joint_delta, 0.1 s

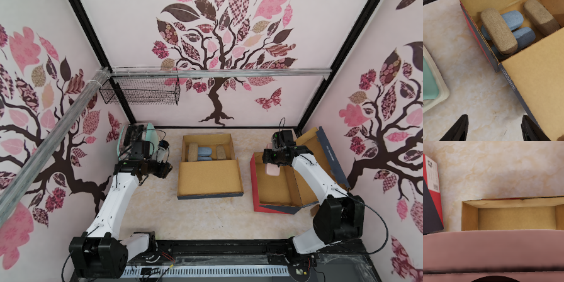R joints 8 92 77 -45 -1 12, 395 -244 166, 49 9 -87, -3 -99 -13, 61. L joints 1 69 63 -49 17 21, 310 263 202, 55 -27 -79, -43 -90 1, 54. Camera -102 31 887, 64 2 -77, 4 -100 0

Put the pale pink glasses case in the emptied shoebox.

R493497481521487495489 L500500500500500500501
